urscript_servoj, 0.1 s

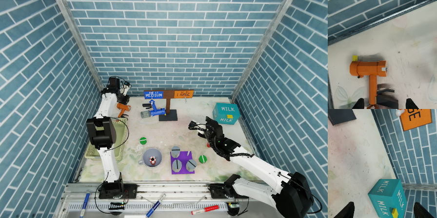R joints 33 62 38 -5 30 -54, 329 -189 210, 91 0 -42, 39 -35 85, 72. L joints 5 121 114 -48 6 25, 545 334 183, 58 -6 -81, -32 -93 -17, 48. Camera -128 61 883, 64 -1 -77, 0 -100 1
servoj([0.5828, 1.0899, 0.6704, -0.0825, 0.5318, -0.9510]) # right
rq_move(62) # right
servoj([0.0856, 2.1083, 1.9849, -0.8313, 0.1045, 0.4367]) # left
rq_move(126) # left

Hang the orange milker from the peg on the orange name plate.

rq_move(60) # right
servoj([0.1376, 2.2443, 2.0888, -0.9740, 0.1594, 0.4848]) # left
